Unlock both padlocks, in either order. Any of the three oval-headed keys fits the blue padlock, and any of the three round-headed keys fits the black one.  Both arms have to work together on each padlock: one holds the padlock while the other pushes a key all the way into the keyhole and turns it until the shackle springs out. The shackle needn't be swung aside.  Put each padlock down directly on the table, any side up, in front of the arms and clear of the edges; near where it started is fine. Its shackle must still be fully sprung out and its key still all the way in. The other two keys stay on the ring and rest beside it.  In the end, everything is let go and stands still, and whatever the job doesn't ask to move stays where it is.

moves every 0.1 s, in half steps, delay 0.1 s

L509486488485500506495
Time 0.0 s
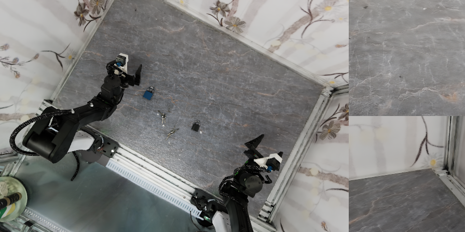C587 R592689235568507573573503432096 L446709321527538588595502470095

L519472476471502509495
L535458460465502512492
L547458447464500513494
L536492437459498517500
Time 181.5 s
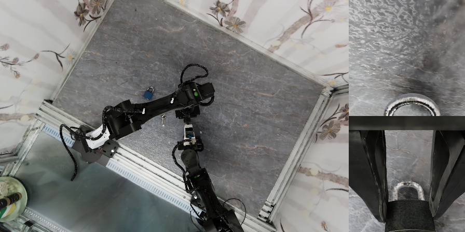C587 R510719251491550586599498512000 L509723260506592462599500514031

R497500506 L499498494
R496500505 L499498494
R496500505 L499498494
R496500505 L501498493
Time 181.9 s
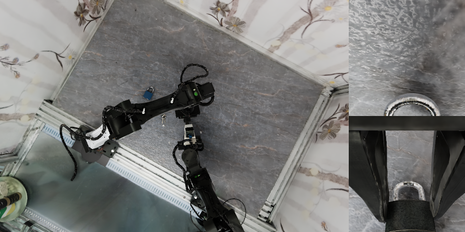C587 R510719252490550586599499513000 L509723261506592462599500515031

R497500504 L500498491
L500498491
L501498490
L501496488
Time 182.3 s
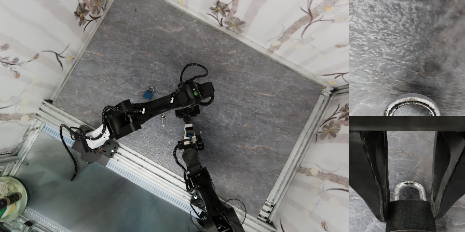C587 R510719252488549586599499514000 L509724261505593462599500515031

L501496490
L501496490
R501494490 L501496490
R502488478 L501498490
R504478461 L501498490
R508474452 L501498493
R508478452 L497500504
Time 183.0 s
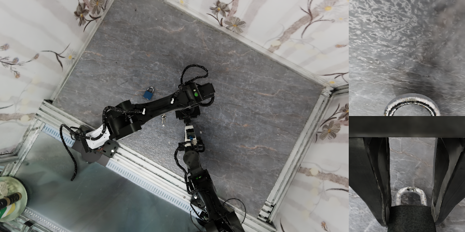C587 R509714250486546588599501515000 L510723257506590458599500513031

R513498452491504496500 L495504521508498502490
R519516451487506493500 L493506529510498501490
R520524453485508492500 L494506531510498501490
R522524456485508492500 L495506528510498501490
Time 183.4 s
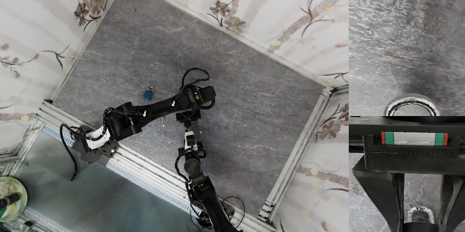C587 R509710245484544588599501517000 L510722256505590457599500513031

R520520462487508493500 L496506522508498502490
R523520463487508493500 L499504514507500501490
R523522463488508495500 L503502505
R521522463488508495500 L504500503
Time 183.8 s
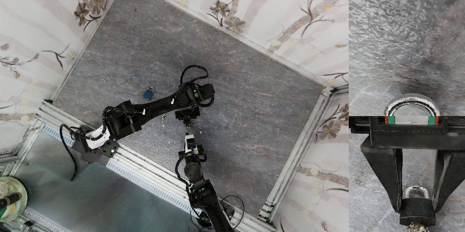C587 R509709242484545588599501517000 L509723259504592460599501514031

R520524469488508495500 L504500500
R519526476488508495500 L504500500
R519528481489508492500 L506500499
R517526482490508494500 L504500498
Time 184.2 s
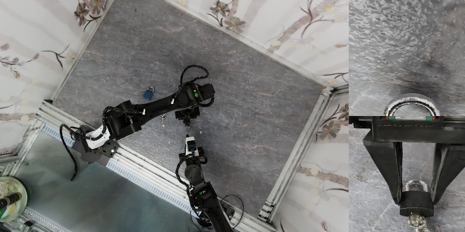C587 R509709241484545588599501517000 L509723259504592461599501514031

R517526482490508494500 L504500498
R517526482490508494500
R516522482490508494500
R510514490494506497500
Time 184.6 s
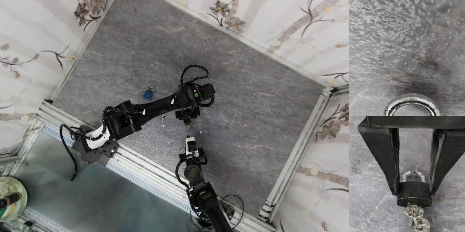C587 R511711239487548587599500515000 L509723259505592461599501514031

R506506494
R504504498
hold
hold
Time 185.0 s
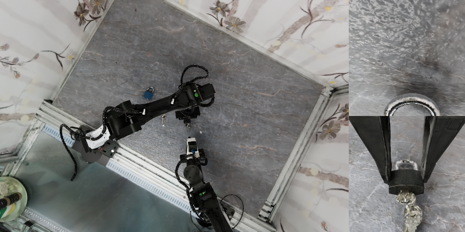C587 R512712239490550586599499513000 L509723259505592461599500514031

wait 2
L498500505515500503490
L499502512530500504490
L497504520545500507490
L494502522552500508490
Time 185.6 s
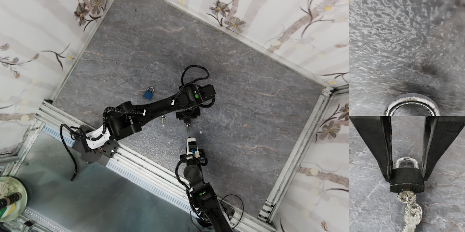C587 R512712239490550586599499513000 L509726260502595469599502513031

L493492529556498506490
L496484539557496501490
L497484545549496498490
L496490548543496499490
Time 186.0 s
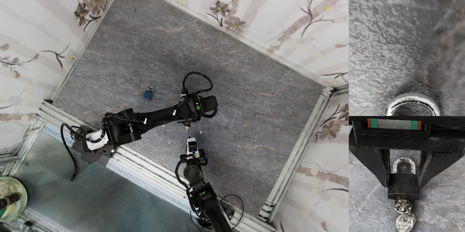C587 R512712239490550586599499513000 L508727261498600490599503512031

L498494547531496499490
L496498543522496499490
L493500538518496499490
L494504535513498500490
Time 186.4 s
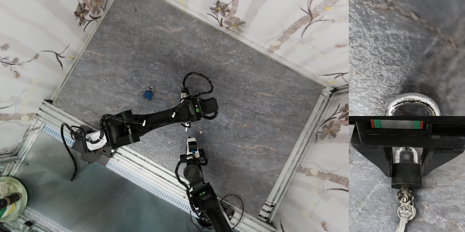C587 R512712239490550586599499513000 L509727264499600497599502512031

L491506539511498499490
L491508539511498499490
L490510540509498500490
L490514535505498502490
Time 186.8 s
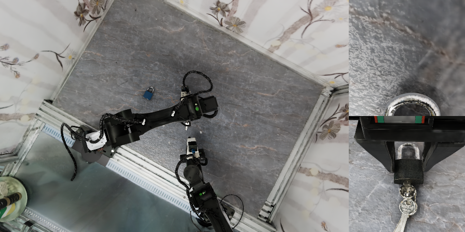C587 R512712239490550586599499513000 L509727266500600498599500513031

L489514531505500502490
L489516526506500503490
L488516520506500503490
L488516516505500504490
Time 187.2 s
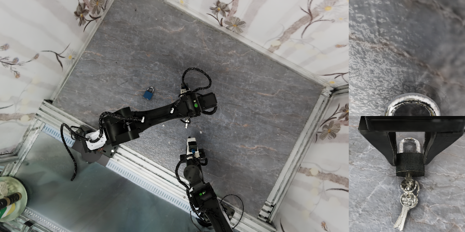C587 R512712239489549586599499513000 L509727268501600498599499514031

L487516514505500504490
L487516514505500504490
L487516514505500504490
L489514513505500504490
L488512511506500506490
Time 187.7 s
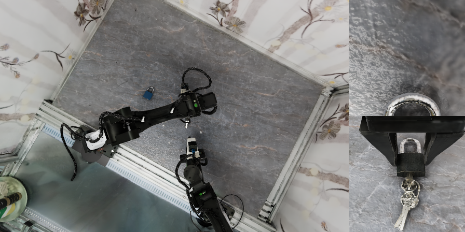C587 R512712239489549586599499513000 L510727268502600498599498513031

L488512511506498506490
L488512511506498506490
L488512511506498506490
L488510511506498506490
L488510511506498506490
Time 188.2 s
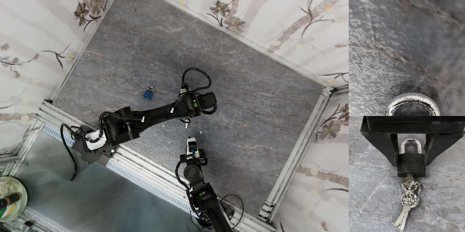C587 R512712239489549586599499513000 L510727268502600498599498513031

L488510511506500506490
L488510511506500506490
L488510511506500506490
L488508511506498506490
L487508509506498506490
L487508509506498506490
L487508509506498506490
L487508509506498506490
L493508504506498506490
L495508498506498506490
L495508498506498506490
L497508495506500506490
L499508489504500507490
L500508487506500506490
L499508485506498506490
L499508485506498506490
L499508482503500505490
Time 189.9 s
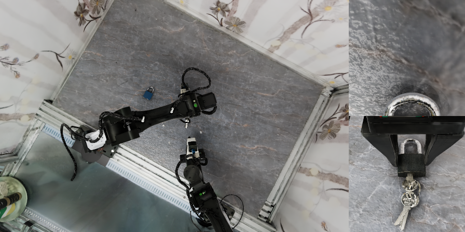C587 R512712239489549586599499513000 L509727268502600499599498514031

L499508482
L499508482
L499508482
L499508482
L499508482
L499508482
L499510482
L499510482
L499510482
L499510482
L499508482
L499510482
L499510482
L499500482
L499490482
R500502513 L498484480496502505490
R502504524 L498478480488502504490
